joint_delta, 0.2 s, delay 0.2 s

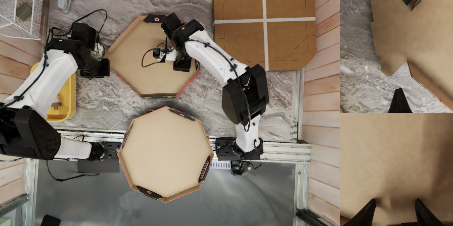R joints 33 131 105 -63 1 -50, 370 -68 15, 0 -1 -100, 99 -14 0, 60. L joints -8 105 72 -57 0 -8, 324 260 44, 0 1 -100, -1 -100 -1, 0. Camera 139 -13 739, 2 0 -100, -3 -100 0

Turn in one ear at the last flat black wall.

R497501488508501497501 L503508496508506500500
